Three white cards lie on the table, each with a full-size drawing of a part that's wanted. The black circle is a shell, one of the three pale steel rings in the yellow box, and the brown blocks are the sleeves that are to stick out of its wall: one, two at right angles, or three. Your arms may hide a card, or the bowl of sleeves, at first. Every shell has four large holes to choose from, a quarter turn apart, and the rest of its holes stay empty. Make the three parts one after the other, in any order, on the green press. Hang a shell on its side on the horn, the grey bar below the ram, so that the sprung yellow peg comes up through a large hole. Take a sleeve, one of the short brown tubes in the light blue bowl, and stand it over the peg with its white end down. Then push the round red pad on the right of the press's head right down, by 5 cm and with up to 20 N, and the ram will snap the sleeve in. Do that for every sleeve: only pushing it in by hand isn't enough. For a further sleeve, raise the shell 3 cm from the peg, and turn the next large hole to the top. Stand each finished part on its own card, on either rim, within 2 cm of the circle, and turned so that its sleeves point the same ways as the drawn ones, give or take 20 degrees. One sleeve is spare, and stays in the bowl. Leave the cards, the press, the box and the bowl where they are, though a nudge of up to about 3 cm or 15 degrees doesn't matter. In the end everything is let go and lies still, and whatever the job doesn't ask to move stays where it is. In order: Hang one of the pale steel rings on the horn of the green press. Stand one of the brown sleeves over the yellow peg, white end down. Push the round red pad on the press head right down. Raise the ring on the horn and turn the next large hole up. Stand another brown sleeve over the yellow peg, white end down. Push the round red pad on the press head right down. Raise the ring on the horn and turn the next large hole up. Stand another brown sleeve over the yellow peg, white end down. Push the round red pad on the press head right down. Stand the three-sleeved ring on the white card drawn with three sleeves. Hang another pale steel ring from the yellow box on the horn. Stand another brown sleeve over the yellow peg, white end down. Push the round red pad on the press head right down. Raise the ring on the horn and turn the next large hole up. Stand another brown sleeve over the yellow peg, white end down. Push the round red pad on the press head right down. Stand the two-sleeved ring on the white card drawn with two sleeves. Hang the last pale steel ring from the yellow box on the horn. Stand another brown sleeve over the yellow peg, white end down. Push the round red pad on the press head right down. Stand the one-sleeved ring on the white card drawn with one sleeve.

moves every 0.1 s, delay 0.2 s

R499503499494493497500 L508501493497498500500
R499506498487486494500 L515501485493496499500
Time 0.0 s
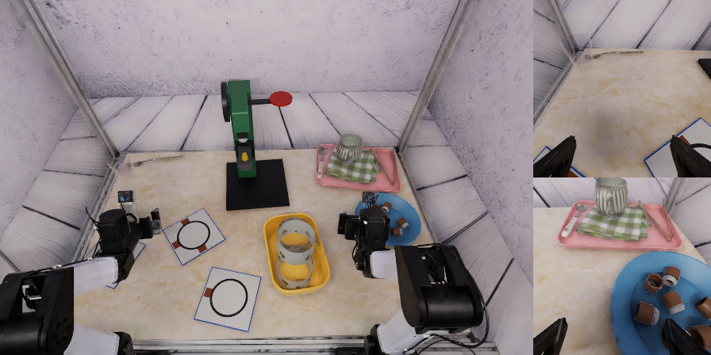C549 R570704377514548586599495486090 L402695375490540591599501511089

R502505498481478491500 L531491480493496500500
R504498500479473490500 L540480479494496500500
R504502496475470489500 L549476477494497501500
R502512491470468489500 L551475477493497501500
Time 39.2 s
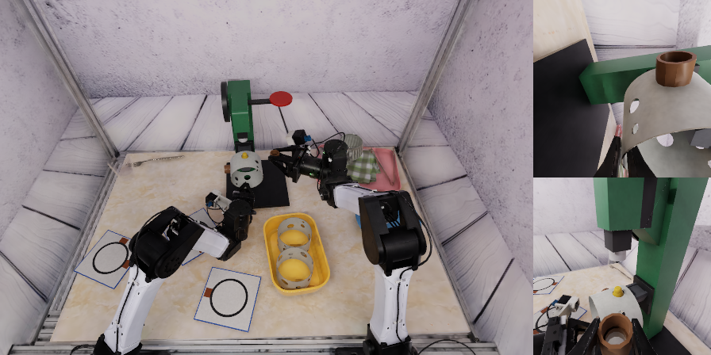C549 R502663406408501540540500592027 L480698404505507600514401507004

hold
R491504505499501499490 L500500500500500500525
R482507511498502499490 L500500500500500500525
R469508515497502499490 L500501500500500500517
R462511517497501499490 L500503499
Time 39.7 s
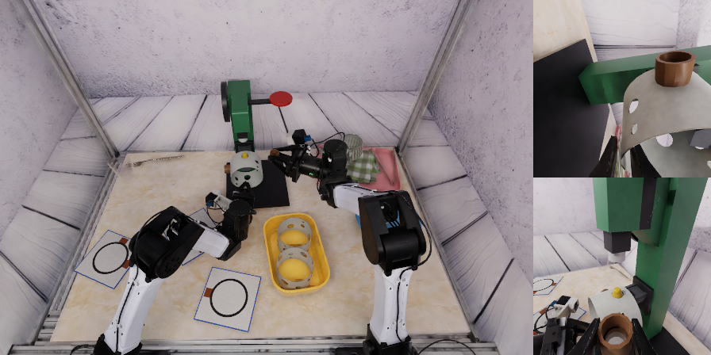C549 R501663407409500540540499591027 L480697405505507600514401506019

R464511515496501499490 L497501483498499501500
R470510514496501499490 L493499468498498501500
R478509512496501499490 L497498465
R482507512497501499490 L505486471502500498500
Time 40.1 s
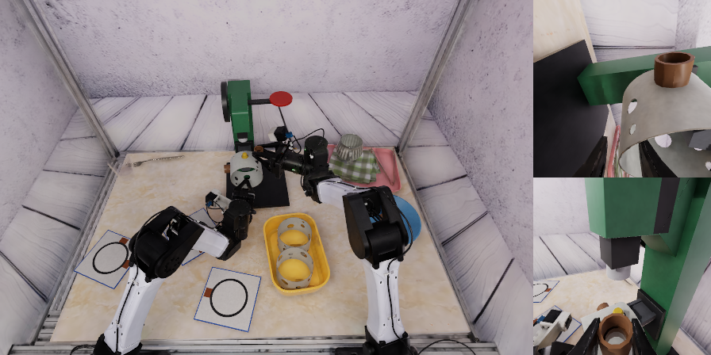C549 R488664411408500539539499592027 L479699403504508600515401508028

R484507510497501499490 L507486483503501497500
R484507508497501498490 L502489490502500497500
R487507506497501498490 L498489494502499497500
R489506505 L497489495502499497500
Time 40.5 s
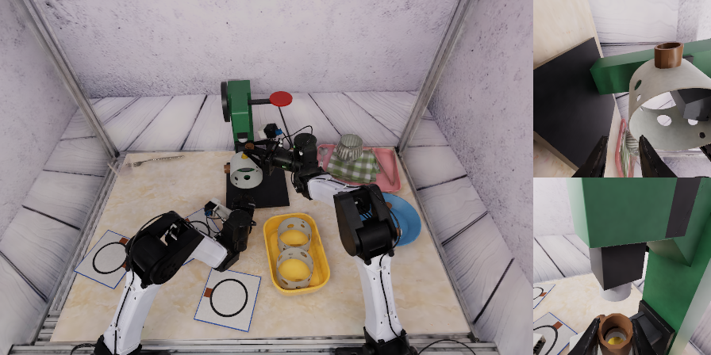C549 R482664414408500540540499592027 L480699396505509599516402508028

R493508504499500499490 L497489495502499497500
R495509504 L498490495
R498514503 L499490496
R499515501 L500493498
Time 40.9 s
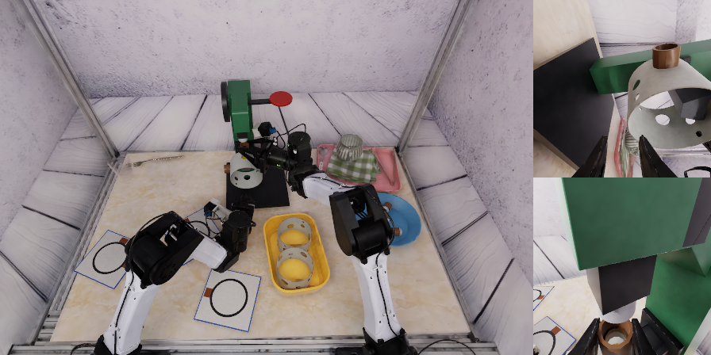C549 R479664416408500540540499592027 L479698395505509600516402508028

R499512500 L501497498
R499509500 L501501499
R499509500 L501502499
R499509500 L501502500
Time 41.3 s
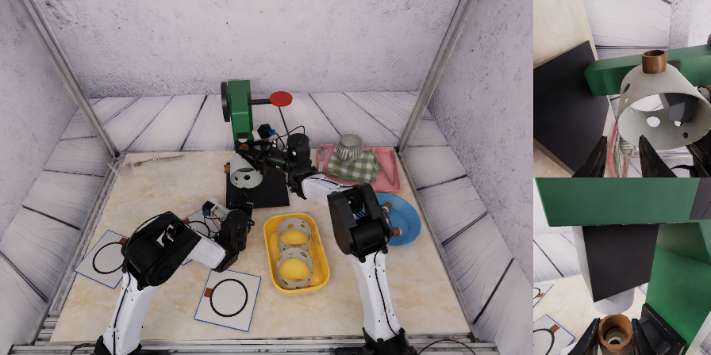C549 R478667416408501540540500592027 L479696395504507600513401506028

R499509499
R499508499
R499508499
R500508499
